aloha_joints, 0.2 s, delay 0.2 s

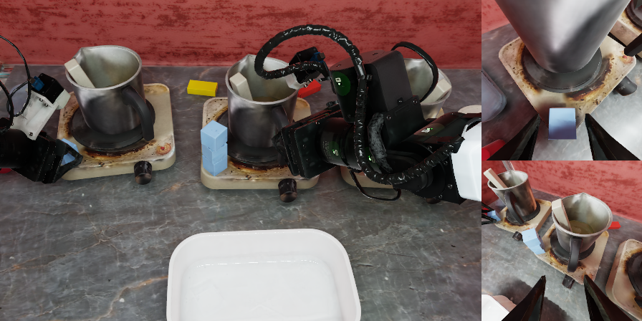R joints 36 87 52 -1 3 4, 357 -56 161, 69 42 -59, 52 -85 0, 48. L joints 13 101 51 -3 29 33, 412 314 62, 61 -36 -71, -51 -86 -1, 56. Camera -85 29 599, 67 -2 -74, 0 -100 2
[0.227, 1.755, 0.884, -0.056, 0.505, 0.579, 0.62, 0.636, 1.512, 0.906, -0.014, 0.057, 0.062, 0.52]

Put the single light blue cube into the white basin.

[0.227, 1.755, 0.884, -0.055, 0.505, 0.578, 0.18, 0.636, 1.512, 0.906, -0.014, 0.057, 0.062, 0.53]
